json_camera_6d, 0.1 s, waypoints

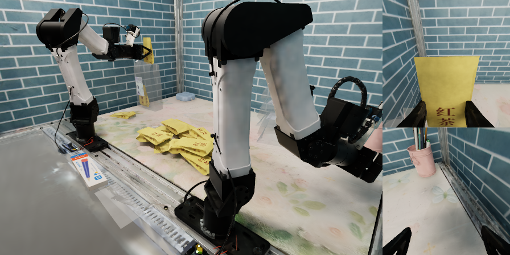R 411 71 560, 80 16 58, 48 42 -77, 92. L -219 -371 1100, 69 -24 68, 72 27 -63, 49. Camera 377, 0 -92 -39
{"right": {"position": [0.411, 0.071, 0.560], "rotation": [0.371, -0.891, -0.262, 0.478, 0.425, -0.769], "gripper": 0.092}, "left": {"position": [-0.219, -0.371, 1.100], "rotation": [0.032, -0.931, -0.363, 0.725, 0.272, -0.633], "gripper": 0.049}}

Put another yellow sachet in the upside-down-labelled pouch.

{"right": {"position": [0.411, 0.071, 0.560], "rotation": [0.372, -0.894, -0.250, 0.484, 0.416, -0.769], "gripper": 0.092}, "left": {"position": [-0.221, -0.362, 1.097], "rotation": [0.019, -0.925, -0.379, 0.738, 0.268, -0.619], "gripper": 0.039}}
